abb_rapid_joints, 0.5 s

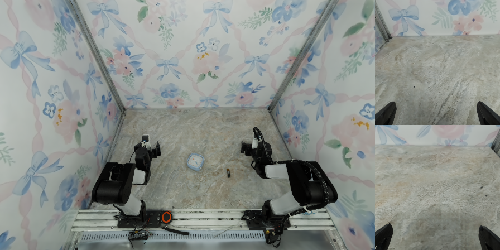R joints 3 89 22 43 5 0, 385 -307 76, 90 -6 -43, -5 -100 3, 93. L joints -3 89 15 59 -7 2, 375 302 95, 96 7 -27, 6 -100 -5, 93. Camera -122 73 875, 63 0 -77, 0 -100 0
T_ROB_R: MoveAbsJ [2.9,88.7,21.6,42.6,5.2,0.4], vmax, fine, tool0;
T_ROB_R: g_MoveTo 92.8;
T_ROB_L: MoveAbsJ [-2.9,89.1,15.1,58.7,-7.3,1.5], vmax, fine, tool0;
T_ROB_L: g_MoveTo 92.8;

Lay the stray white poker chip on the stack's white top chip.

T_ROB_R: MoveAbsJ [9.7,74.6,29.2,11.0,9.3,3.3], vmax, fine, tool0;
T_ROB_R: g_MoveTo 79.1;
T_ROB_L: MoveAbsJ [1.7,69.4,21.5,20.9,-2.3,2.0], vmax, fine, tool0;
T_ROB_L: g_MoveTo 82.9;
